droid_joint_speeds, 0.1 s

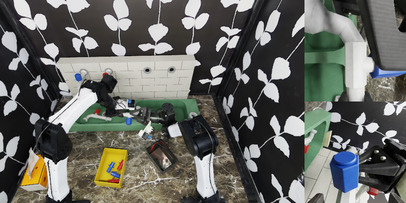R joints 24 118 59 63 -61 -109, 385 17 195, 12 99 4, -37 1 93, 78. L joints -24 116 114 -71 17 69, 396 80 194, 13 -38 -91, -99 4 -16, 18. Camera -143 -71 889, 67 -1 -74, -1 -100 0

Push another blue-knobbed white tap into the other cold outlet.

[0.01, -0.01, -0.02, 0.00, 0.01, 0.00, 0.17, 0.00, 0.00, 0.00, 0.00, 0.00, 0.00, 1.00]
